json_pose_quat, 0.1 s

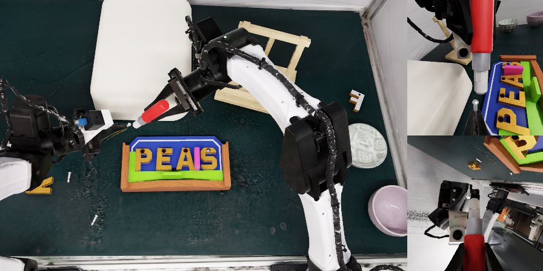R 325 52 186, -43 84 -33, -77 -53 -36, 23. L 318 127 122, 35 -89 -28, -93 -30 -20, 3. Camera -5 5 860, 38 -7 -92, -3 -100 7
{"right": {"position": [0.325, 0.052, 0.186], "rotation": [0.391, -0.764, 0.285, 0.426], "gripper": 0.023}, "left": {"position": [0.318, 0.127, 0.122], "rotation": [0.283, 0.608, -0.520, 0.528], "gripper": 0.003}}

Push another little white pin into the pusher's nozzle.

{"right": {"position": [0.323, 0.052, 0.194], "rotation": [0.401, -0.761, 0.279, 0.427], "gripper": 0.000}, "left": {"position": [0.316, 0.123, 0.123], "rotation": [0.297, 0.593, -0.526, 0.533], "gripper": 0.000}}
